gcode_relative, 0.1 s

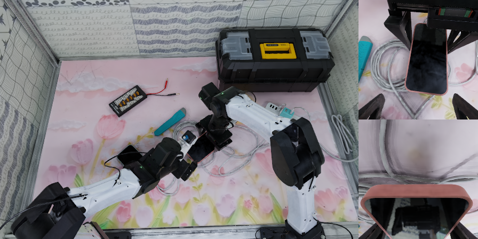R 323 -65 45, -16 20 -97, -80 -60 1, 73. L 268 22 83, 50 -52 -69, -72 -69 -1, 87. Camera -18 42 921, 44 0 -90, -3 -100 -1

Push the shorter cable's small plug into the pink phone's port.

T1 G91 G1 X0.0 Y0.0 Z0.0 A0.0 B0.0 C0.0 S58.0
T2 G91 G1 X2.4 Y5.4 Z-1.9 A0.1 B-0.1 C4.0 S87.2
